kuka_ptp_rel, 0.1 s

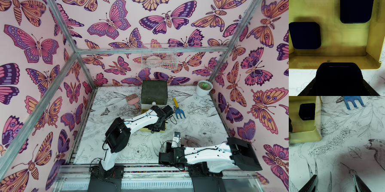R joints 83 82 41 -52 46 94, 143 -119 85, 71 -11 -70, -16 -99 -1, 57. L joints -54 117 96 -65 -6 -47, 254 -14 93, 13 0 -99, -10 -99 -1, 58. Camera -105 61 898, 63 0 -78, -1 -100 -2

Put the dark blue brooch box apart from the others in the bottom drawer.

R: GRIP(56.2)
L: PTP_REL {A1 0.25, A2 1.02, A3 1.40, A4 -0.56, A5 0.11, A6 -0.13}
L: GRIP(16.5)
